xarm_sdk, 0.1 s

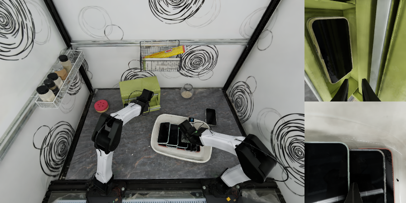R 281 -178 39, 48 -13 -87, -17 -98 5, 0. L 506 126 122, 73 12 -67, 66 11 74, 20. Camera -126 64 887, 64 -1 -77, -2 -100 0
right.set_servo_cartesian([281.3, -178.5, 39.3, 176.5, -29.5, -7.8])
right.set_gripper_position(0)
left.set_servo_cartesian([506.5, 126.5, 122.1, 132.0, 0.1, 99.2])
left.set_gripper_position(179)

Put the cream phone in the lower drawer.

right.set_servo_cartesian([283.5, -154.0, 41.4, 179.0, -29.3, -8.6])
left.set_servo_cartesian([464.7, 127.5, 147.9, 130.5, -1.4, 99.7])
left.set_gripper_position(167)
